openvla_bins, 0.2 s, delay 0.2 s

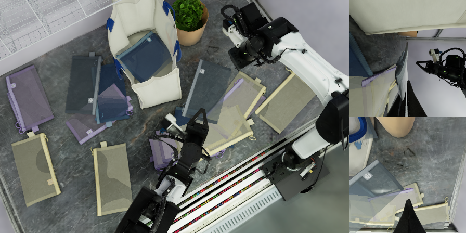R 203 -186 938, -13 3 99, 84 -52 12, 0. L 86 -11 929, 29 -86 41, 5 -42 -91, 3. Camera 1010, 0 -26 -97

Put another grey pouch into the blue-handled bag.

127 127 129 127 128 129 0 127 128 129 128 128 128 0
